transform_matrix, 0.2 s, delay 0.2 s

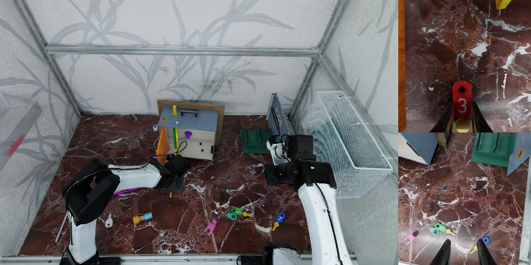R 246 -303 236, 52 9 -85, 18 -98 0, 29. L 312 54 16, 38 -1 -93, -4 -100 -1, 21. Camera -151 -43 902, 65 -2 -76, -1 -100 2
right matrix: 0.833 0.183 0.522 0.246 0.156 -0.983 0.095 -0.303 0.531 0.003 -0.848 0.236; gripper: 0.029
left matrix: 0.926 -0.036 0.377 0.312 -0.035 -0.999 -0.008 0.054 0.377 -0.006 -0.926 0.016; gripper: 0.021

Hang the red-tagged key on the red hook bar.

right matrix: 0.834 0.182 0.521 0.246 0.156 -0.983 0.093 -0.303 0.530 0.004 -0.848 0.236; gripper: 0.030
left matrix: 0.853 -0.169 0.493 0.315 -0.154 -0.985 -0.072 0.025 0.499 -0.015 -0.867 0.048; gripper: 0.000
